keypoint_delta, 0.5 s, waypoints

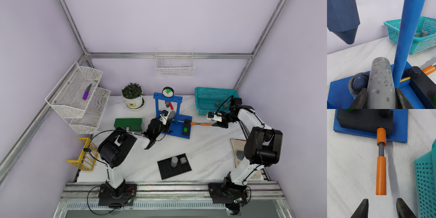R 341 754 500, -44 85 29, 15 -25 96, 39. L 39 740 523, 54 22 81, 83 0 -55, 36. Camera 869, 0 77 63, 100 0 0

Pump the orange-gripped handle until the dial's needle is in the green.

R500500500499501495501499504 L501482505493474510510474498
